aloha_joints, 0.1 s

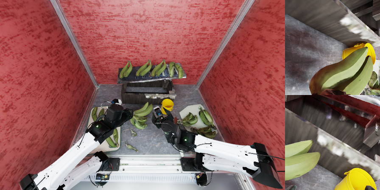R joints 65 68 43 4 50 -5, 261 -52 248, 95 22 -24, 30 -87 39, 66. L joints -34 54 47 -27 -3 -56, 268 133 230, 71 -42 -56, 9 -74 67, 25. Camera -51 59 797, 63 -1 -77, 0 -100 1
[-0.590, 0.948, 0.823, -0.464, -0.044, -0.981, 0.27, 1.141, 1.189, 0.744, 0.063, 0.872, -0.091, 0.73]

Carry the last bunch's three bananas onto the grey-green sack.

[-0.590, 0.947, 0.823, -0.464, -0.044, -0.981, 0.15, 1.225, 1.207, 0.674, 0.213, 0.922, -0.146, 0.73]
